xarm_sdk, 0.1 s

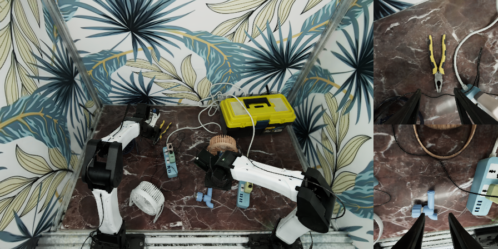R 207 -81 93, 17 -4 -99, -18 -98 1, 40. L 478 210 79, 45 -19 -87, -39 -92 0, 59. Camera -109 59 889, 62 -2 -78, -1 -100 2
right.set_servo_cartesian([206.9, -81.5, 93.4, 179.6, -9.8, -10.3])
right.set_gripper_position(387)
left.set_servo_cartesian([477.5, 210.2, 79.3, 179.8, -29.2, -23.0])
left.set_gripper_position(563)

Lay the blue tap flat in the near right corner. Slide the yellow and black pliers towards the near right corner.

right.set_gripper_position(381)
left.set_servo_cartesian([477.7, 209.8, 75.6, 179.8, -28.9, -22.8])
left.set_gripper_position(575)
